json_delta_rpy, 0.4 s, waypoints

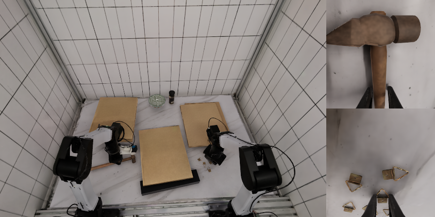R 277 -258 14, -1 0 -100, -67 -74 1, 20. L 268 255 15, -15 -5 -99, -94 -29 16, 22. Camera -113 1 919, 65 1 -76, 2 -100 0

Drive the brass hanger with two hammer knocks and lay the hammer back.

{"right": {"position": {"x": -12.3, "y": 30.8, "z": 54.3}, "rotation": {"roll": 0.4, "pitch": -0.5, "yaw": 3.5}, "grip": 0.14}, "left": {"grip": 0.23}}
